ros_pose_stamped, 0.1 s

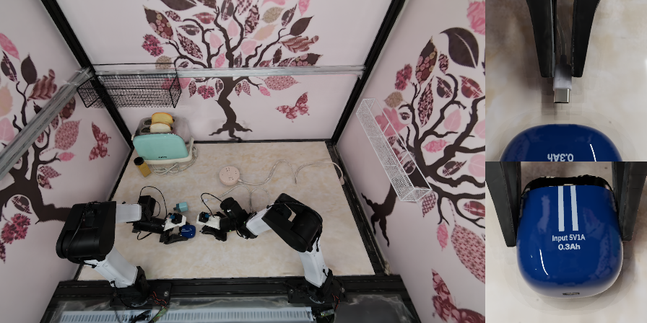R 218 104 25, 0 86 -51, 100 -2 -2, 8. L 218 184 21, 2 -82 -58, -100 -2 -1, 56. Camera -123 -56 869, 64 0 -77, -2 -100 -1
right_pose: {position: {x: 0.2185, y: 0.1036, z: 0.0255}, orientation: {x: -0.622, y: -0.606, z: -0.347, w: 0.354}}
right_gripper: {position: 0.0085}
left_pose: {position: {x: 0.2178, y: 0.1841, z: 0.0208}, orientation: {x: 0.632, y: -0.624, z: 0.331, w: 0.321}}
left_gripper: {position: 0.0561}

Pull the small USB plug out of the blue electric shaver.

right_gripper: {position: 0.0000}
left_pose: {position: {x: 0.2175, y: 0.1839, z: 0.0211}, orientation: {x: 0.632, y: -0.623, z: 0.331, w: 0.322}}
left_gripper: {position: 0.0155}
